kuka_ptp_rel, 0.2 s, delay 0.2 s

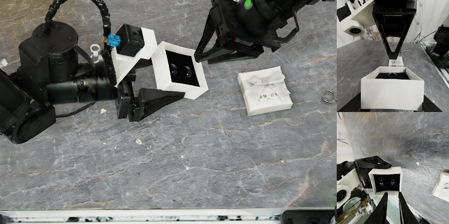R joints 22 90 63 -54 -36 14, 240 -101 132, -10 60 -79, 14 -78 -61, 21. L joints -43 111 28 69 33 8, 230 -46 89, 19 -96 -21, -98 -19 0, 68. Camera -113 -55 692, 42 2 -91, 0 -100 -2

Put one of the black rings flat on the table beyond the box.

R: PTP_REL {A1 1.03, A2 0.35, A3 -1.58, A4 2.80, A5 0.02, A6 1.32}
R: GRIP(20.7)
L: GRIP(64.3)
